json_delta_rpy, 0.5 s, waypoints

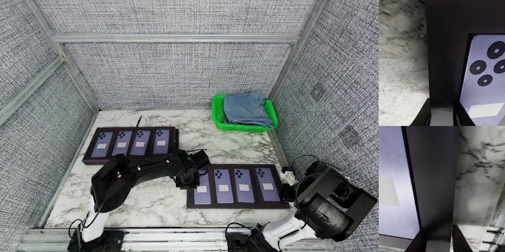R 179 -487 26, 0 16 -99, 1 -99 -16, 31. L 219 -52 27, -4 -10 -99, 5 -99 10, 29. Camera -47 -58 800, 64 2 -77, 3 -100 0

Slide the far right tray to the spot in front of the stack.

{"right": {"position": {"x": -32.2, "y": 4.6, "z": 7.5}, "rotation": {"roll": -1.1, "pitch": 0.1, "yaw": 0.0}, "grip": 0.21}, "left": {"position": {"x": -30.4, "y": 6.4, "z": 5.7}, "rotation": {"roll": 0.8, "pitch": -1.1, "yaw": 0.6}, "grip": 0.19}}
